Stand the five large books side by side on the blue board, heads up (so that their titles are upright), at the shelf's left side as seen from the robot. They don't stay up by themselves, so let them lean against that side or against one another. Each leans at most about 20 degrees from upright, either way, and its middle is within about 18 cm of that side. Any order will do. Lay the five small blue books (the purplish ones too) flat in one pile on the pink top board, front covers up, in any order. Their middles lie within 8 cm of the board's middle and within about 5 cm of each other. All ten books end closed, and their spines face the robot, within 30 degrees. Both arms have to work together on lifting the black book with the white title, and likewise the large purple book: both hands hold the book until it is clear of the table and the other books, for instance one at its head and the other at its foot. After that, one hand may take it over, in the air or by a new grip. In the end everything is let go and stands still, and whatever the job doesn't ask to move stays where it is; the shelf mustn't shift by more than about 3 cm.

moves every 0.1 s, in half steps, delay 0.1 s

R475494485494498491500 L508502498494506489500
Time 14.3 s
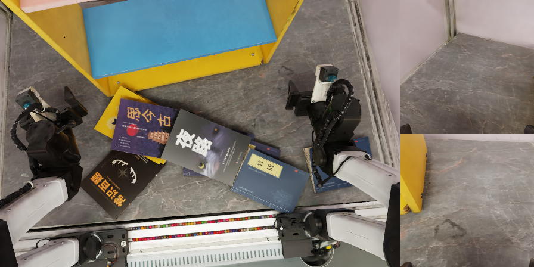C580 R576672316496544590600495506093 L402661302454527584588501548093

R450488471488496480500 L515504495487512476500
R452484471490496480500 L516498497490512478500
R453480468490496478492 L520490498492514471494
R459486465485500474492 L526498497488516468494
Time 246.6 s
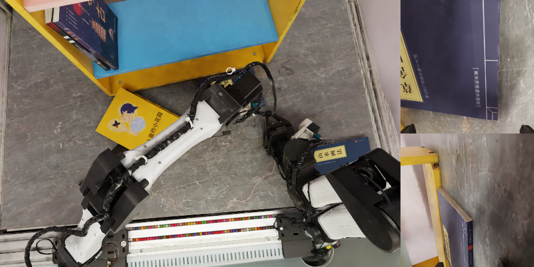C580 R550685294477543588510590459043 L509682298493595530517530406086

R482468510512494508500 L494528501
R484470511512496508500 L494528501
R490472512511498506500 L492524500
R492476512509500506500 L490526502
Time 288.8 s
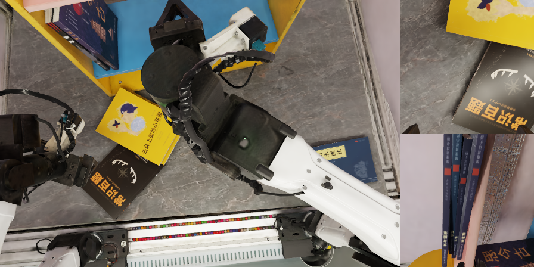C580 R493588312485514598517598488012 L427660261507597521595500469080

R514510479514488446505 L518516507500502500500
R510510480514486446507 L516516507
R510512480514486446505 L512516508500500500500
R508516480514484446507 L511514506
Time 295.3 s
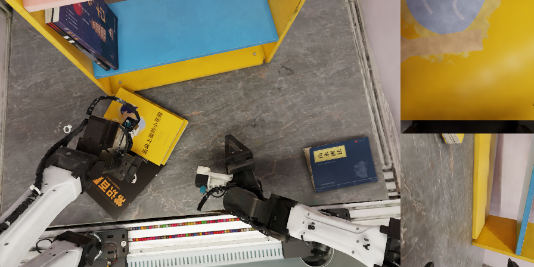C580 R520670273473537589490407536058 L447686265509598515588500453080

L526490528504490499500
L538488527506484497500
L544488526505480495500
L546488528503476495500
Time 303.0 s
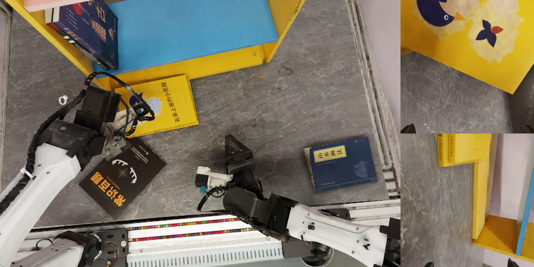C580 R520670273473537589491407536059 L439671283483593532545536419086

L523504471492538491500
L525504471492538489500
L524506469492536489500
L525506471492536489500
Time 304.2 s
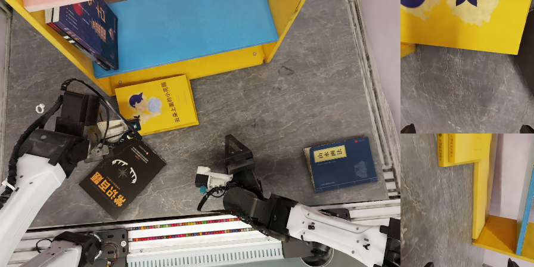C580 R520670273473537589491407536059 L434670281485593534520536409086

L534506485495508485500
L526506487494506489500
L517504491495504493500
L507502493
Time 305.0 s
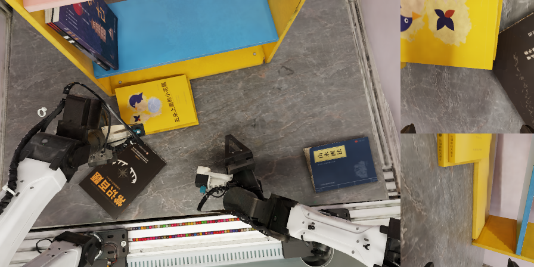C580 R520670273473537589491407536059 L438671279493595532519533407086

hold
R487508517 L497512517500498500463
R472518534 L499526535500498500463
R462524548 L497538547500498500460
R450512555501498506500 L497544560502500500460
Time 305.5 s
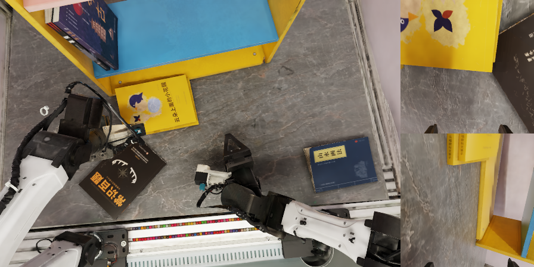C580 R520675275475540588487408538059 L438673280492595530519531407045

R445500553504496511500 L494534564508500498460
R448496549507496513500 L496524564510500500480
R458496537506494511500 L497514556510502500500
R470490524506496509500 L498516543510502500500
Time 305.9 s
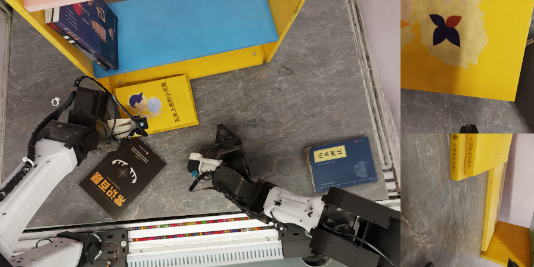C580 R515680283476541588488409539059 L438680285492595529519530407000

R474480515506496509500 L496518533508500498500
R478478510505496507500 L497522525506500499500
R483482509505498505500 L495528517
R485484509505498503500 L494530511
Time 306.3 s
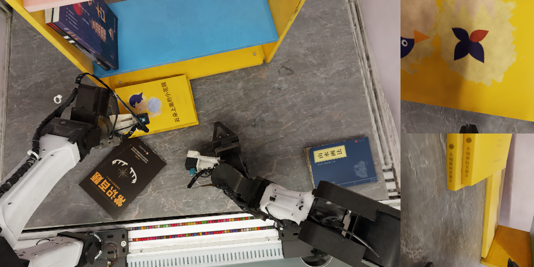C580 R514680284474540588489408538059 L438682288492594532520533408000

R487484509 L493530507
R489488508 L493530507
R495492505 L493528507
R496496503 L496524509
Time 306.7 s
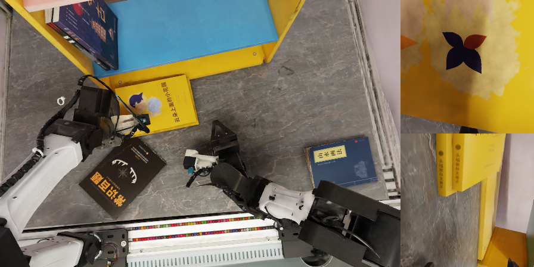C580 R512678285473538588490407537059 L438684288492595532520533408000

L494518509
L493514507
L493512505
L494514503
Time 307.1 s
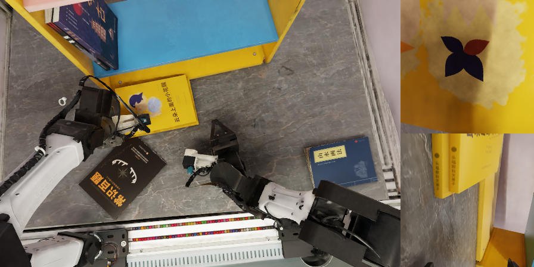C580 R512678285472537589490407536059 L438685289493594532520533408000

L494514503
L494512503
L496506503
hold
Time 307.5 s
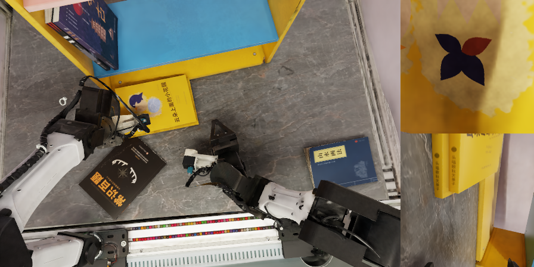C580 R512678285472537589490407536059 L437687289492595532520533408000

hold
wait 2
L500506500
L500510500
L504512499
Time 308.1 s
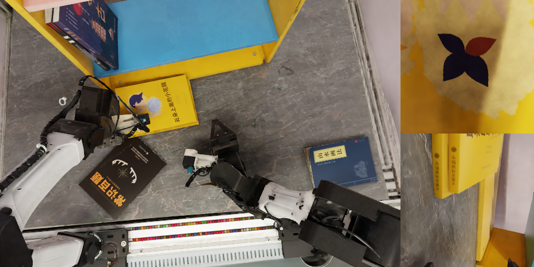C580 R512678285472537589490407536059 L437687290492594532519533408000

L508512500
L515506503
L523502504
L530500506
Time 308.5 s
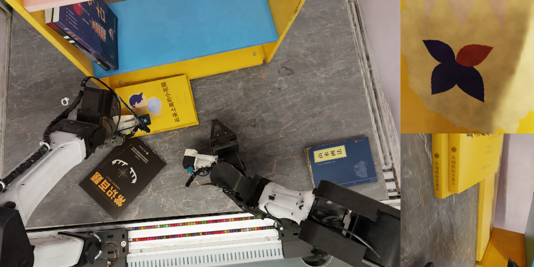C580 R512678285472537589490407536059 L438689289492595531519532407000

L534496510
L542494514
L550490519
L557490520
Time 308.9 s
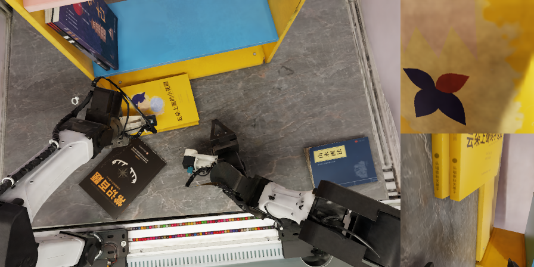C580 R512678285472537589490407536059 L442690290492595531518532407000

L559490519
L559492519
L554492518
L548492515
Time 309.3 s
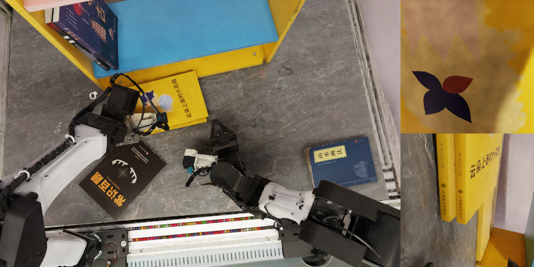C580 R512678285472537589490407536059 L449690292491595531517532407000

L535490512504496497500
L535490512
L537492511
L541492512503500495500
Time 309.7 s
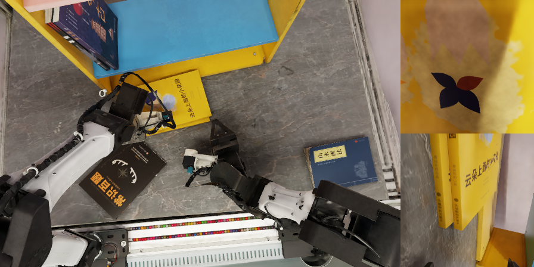C580 R512678285473537589490407536059 L452690292489595531519532407000

L543492512503500493500
L543494512503500493500
L541494510503500493500
L536494509503500493500
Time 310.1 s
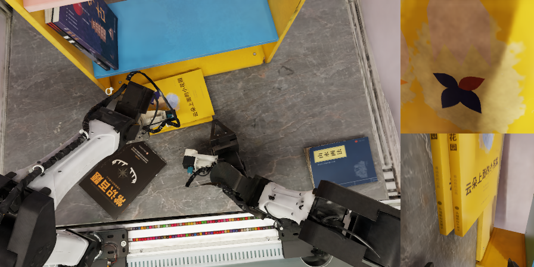C580 R512678285473538589490407536059 L454690293488594531519533407000

L532494508502502491500
L530496508502502491500
L528496509502502491500
L528496509502502491500
L528496509502502491500
L528494507503502493500
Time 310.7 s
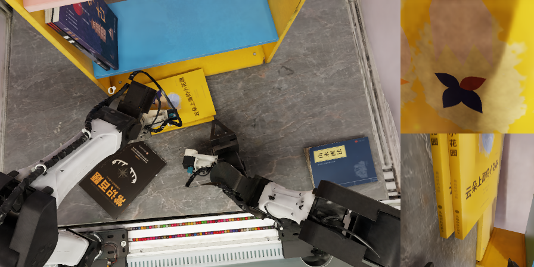C580 R512678285473538589490407536059 L455689293488594531519533407000

L522496506503502493500
L513496506
L503498504
L501498504
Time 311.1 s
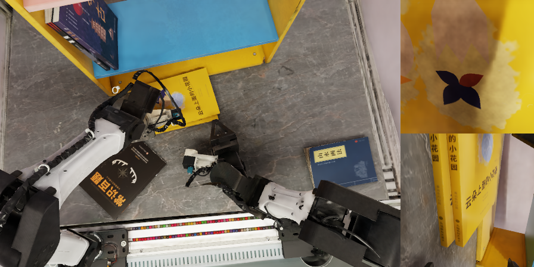C580 R512678285473538589490407536059 L458689294491595531519533407000

hold
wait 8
L526494507500500502514
L556490514500500502507
L562490512500500502505
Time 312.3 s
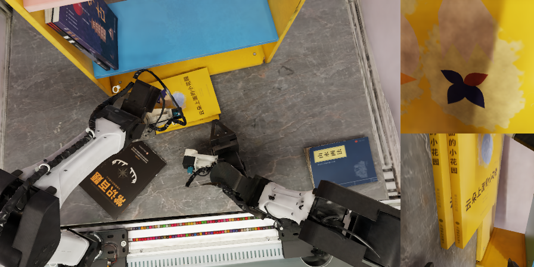C580 R512678285473538589490407536059 L462688296493594533519534408010

L568492503
L561492498497496505505
L544496496495494507500
L526474489495494507540
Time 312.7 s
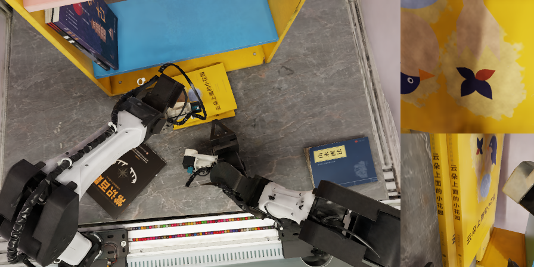C580 R512678285473538589490407536059 L476686300496593536518536408010

L497452476492494510540
R515496495502500500500 L467442456492496510540
R529490492506500499500 L448440433492498510526
R528496499502500500500 L432458411492498512532
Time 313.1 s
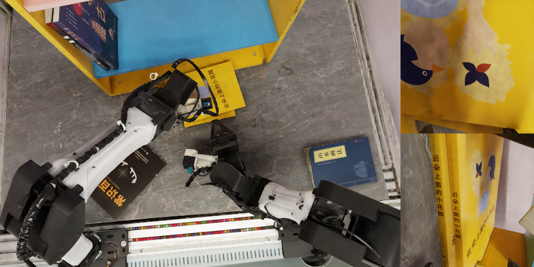C580 R513678285473538588490407536059 L478680298498594535519534408070

R520498506500500502500 L427480406494496513520
R504490509 L440512430494496513509
R499490504 L455532456494496513500
R496490501 L470532481498496513500
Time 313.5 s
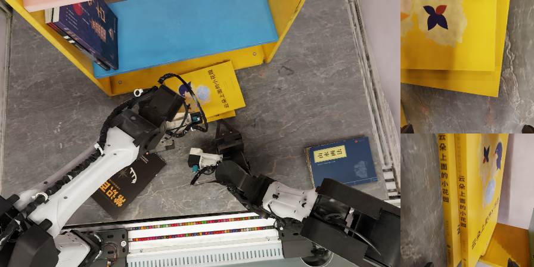C580 R516679286474539588489408538059 L473679288497595532519532407090

R496488501 L475530488500496510500
R498488500 L473532489498496513500
R498488500 L471538485496496513500
R498490500 L469536486495498515500
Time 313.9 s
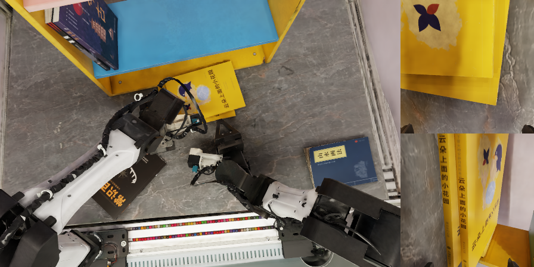C580 R515679286473539588490408537059 L473682288498594534520534408090

R500492500 L467532488495498515500
R502494500 L467526490495498515500
R504496499 L466522490495498515500
R504500497 L465516497495498515500
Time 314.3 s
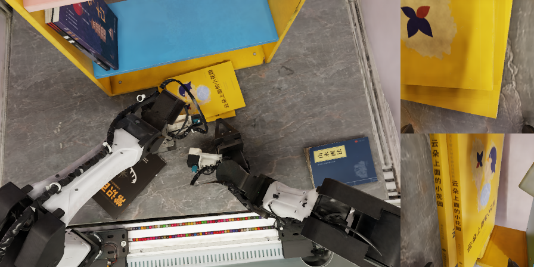C580 R515678286472537589491407536059 L474685289498594534520534408090

R504502497 L462512503495498515500
R502504498 L461510508495498515500
L462504514496498513500
L466500513496500513500
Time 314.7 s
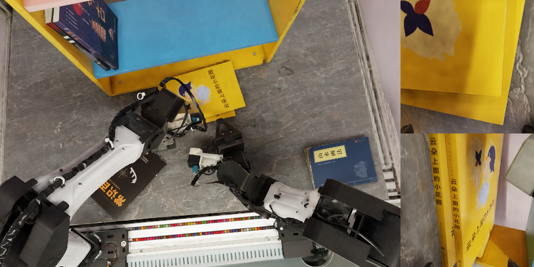C580 R515678286472537589491407536059 L473686291497594533521533408090

L466500513496500513500
L466502513496500513500
L464506513494500513500
L467506506494500513500
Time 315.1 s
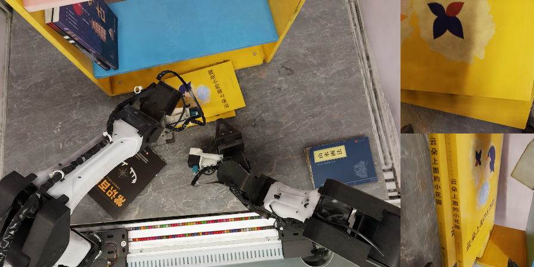C580 R515678286472537589491407536059 L472685295498594535521534408090

L468506504494500513500
L468504502494500513500
L466504505494500513500
L465504507494498511500
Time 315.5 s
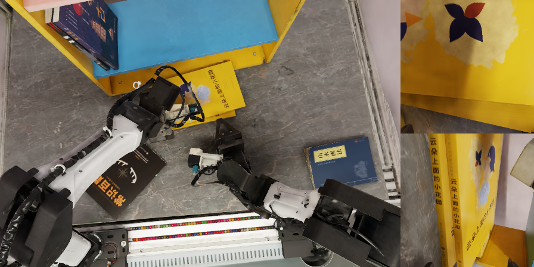C580 R515678286472537589491407536059 L471685297497594535520535408090

L465506507492498512500
L467506500492498514500
L468506494492500514500
L471506487492500514500
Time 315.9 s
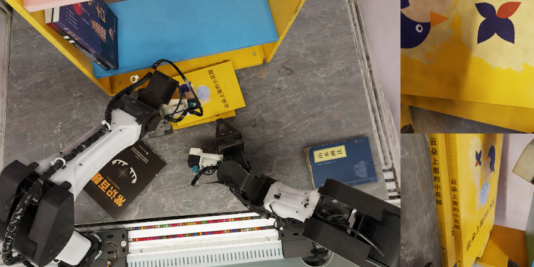C580 R515678286472537589491407536059 L471685300498594535521535409090

L471506485492500514500
L471506485492498514500
L471506487492498514500
L471506489494498511500
L476504492496498511500
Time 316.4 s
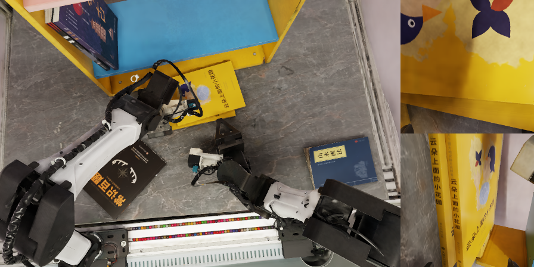C580 R515678286472537589491407536059 L469686299495594533520533408090

L483502495497500507500
L491502496
L495500497
hold
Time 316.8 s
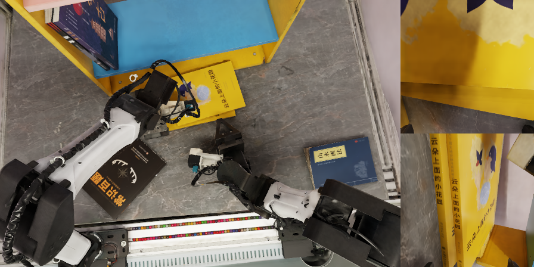C580 R515678286472537589491407536059 L467686299493595532519533407090

hold
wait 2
R529502504498494502500 L504500499
R559504511499486506500 L506500501
R565500512500482508500 L508500500
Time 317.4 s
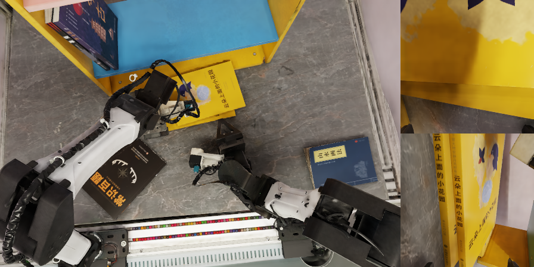C580 R521681286474540588489408539059 L467686299492595532519533407090

R551482512503472514500 L511498502
R533466514508464519500 L515498501
R543468512508460519500 L517498503
R518470507509464517500 L515498505
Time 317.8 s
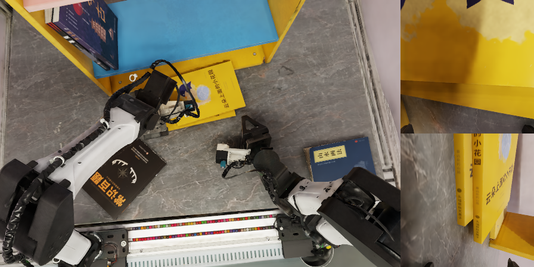C580 R535682289470543585491410542059 L467686299492595531519532407090

R507468515509456517500 L517500505
R507470525509450517500 L519500502
R516474528509456515500 L519500502
R489480539509452513500 L517498503
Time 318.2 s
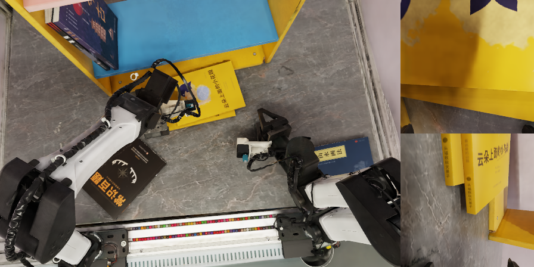C580 R548682295461541583495410543059 L468686299492595531518532407090

R460478555511448512500 L515498503
R460478555510456510500 L513498502
R462488554507468507500 L513498502
R455498552503474504500 L513500502
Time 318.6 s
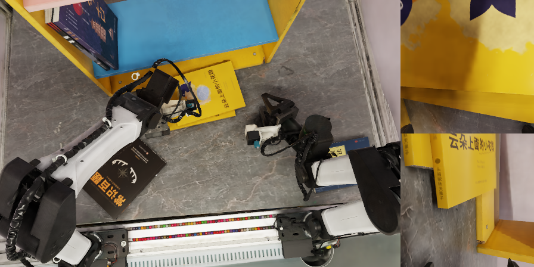C580 R546679305448535578494408538059 L468686299492595531519532407090

R461502542500482502500 L511500502
R461500528500486502500 L506500501
R457500508500488500500
R451504497500488500500
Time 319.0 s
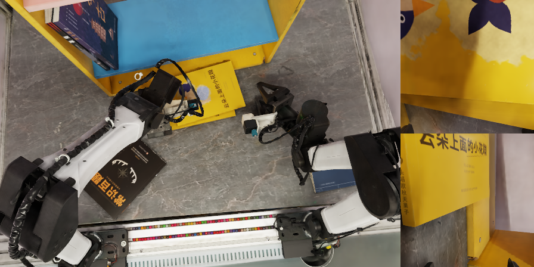C580 R542679312444534575493407537059 L469686299493595532519532407090

R452500495500492500500
R456500492
R460496494
R471496497
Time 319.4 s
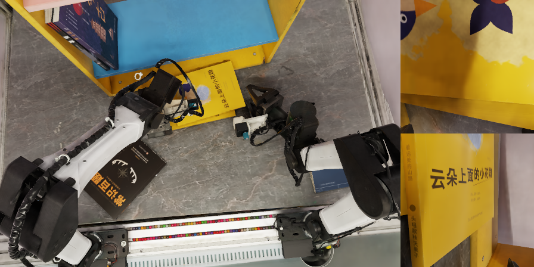C580 R535680310441536573491408538059 L469686299493595532519533407090

R475494499
R473494497
R468492494503496504500
R473492495503494504500
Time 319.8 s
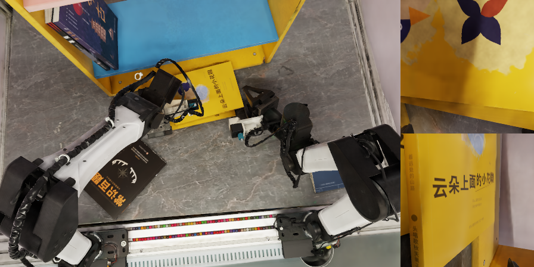C580 R533680309443536574491408538059 L469686299493595532519533407090

R473492495503494504500
R473492495503494504500
R468492492503494504500
R470490494503494506500
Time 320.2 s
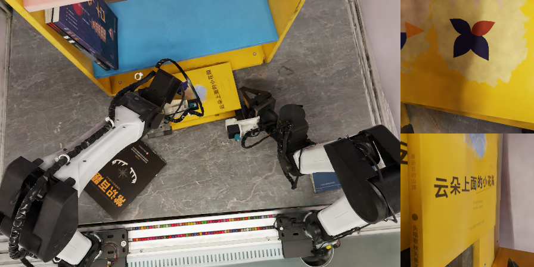C580 R531681309443537574491408539059 L469686299493595532519533407090

R477490496503494506500
R484490499505494505500
R484490499505494503500
R484488499505494503500
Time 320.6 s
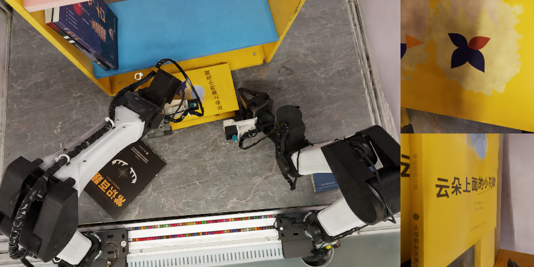C580 R530681308443537574491408539059 L469686299493595532519533407090

R484486499505494503500
R486488501505494505500
R488488500505494503500
R490488502505496503500
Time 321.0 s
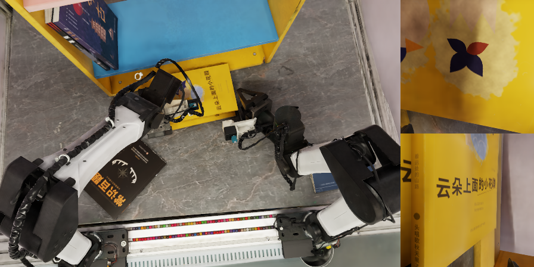C580 R529681308443536573491408538059 L469686299493595532519533407090

R490490502503496504500
R492492502
R496494501
hold
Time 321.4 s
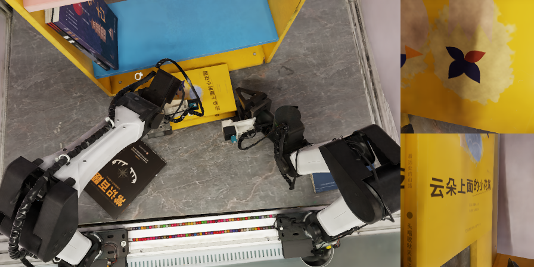C580 R528679308441534573492407537059 L469686299493595532519533407090

hold
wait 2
R510500498 L495496495
R520500496 L488494490
R528498474501508496500 L492488467
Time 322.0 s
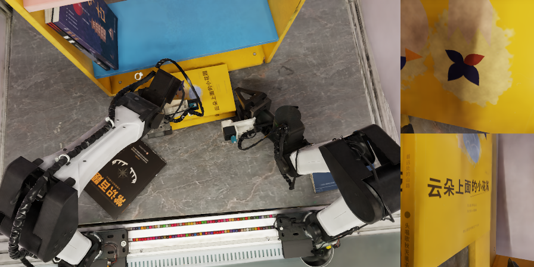C580 R528679308440534573492407537059 L469686299493595532519533407090

R535498450501516494500 L494484446
R536498426502528487500 L507478433
R531492421505540485500 L522476435
R527492450506536487500 L518482458504496497500
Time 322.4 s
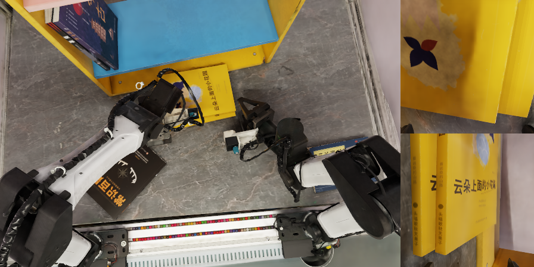C580 R529679296444537575490408538059 L471685291492595531516532407090

R525496462505546485500 L525488471502492500500
R524500469505556483500 L533490481502492500500
R514506467502552481500 L538492495502492500500
R521514482500550482500 L544496508502494498500
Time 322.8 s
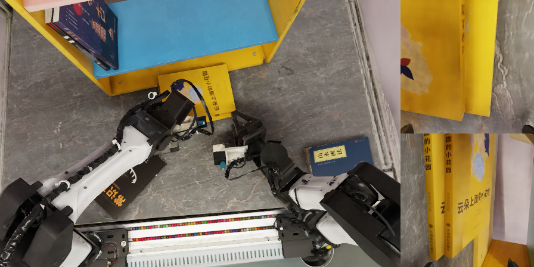C580 R522676287453535581491407535059 L478683288493594532516533407090

R542516508499546482500 L524510518500492500500
R544510516499536486500 L505520517498492502500
R541512510500526488500 L495522515498494502500
R536512505500518490500 L492520514
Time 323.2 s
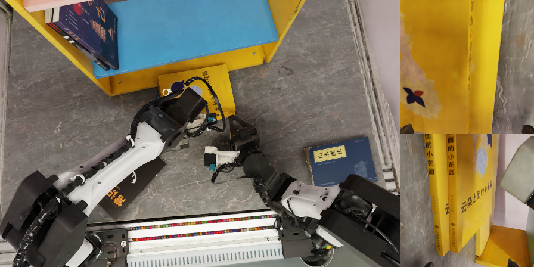C580 R523677288465536587493407536059 L482684290493594532517533407090

R527508505500514492500 L493516516
R525508503498512492500 L494512520
R521510502498508492500 L492506524
R516506501499506494500 L492500524
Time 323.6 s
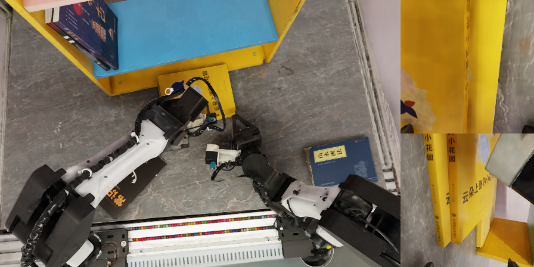C580 R526678288471537588492407537059 L481686291492595531518532407090

R510502500 L493498526
R506500499 L493498528
L490502531
L487504529
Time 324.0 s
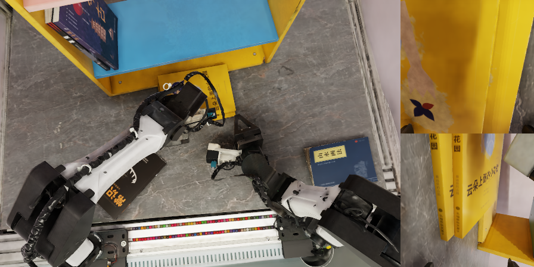C580 R527678288473538589491407537059 L481685294492594533518533408090

L488506521
L489506518
L491506518
L490506522
